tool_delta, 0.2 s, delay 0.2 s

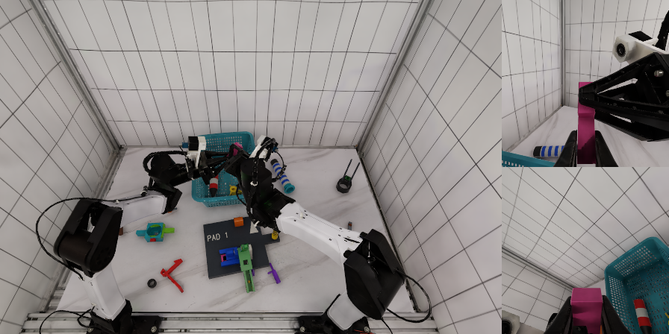R -41 551 534, -30 6 95, 63 76 15, 25. L -70 582 531, 94 -18 29, 29 -6 -96, 15. Camera 886, 0 76 65, 100 0 0

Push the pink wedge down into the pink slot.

R500500497500500500523 L501500499500500500488
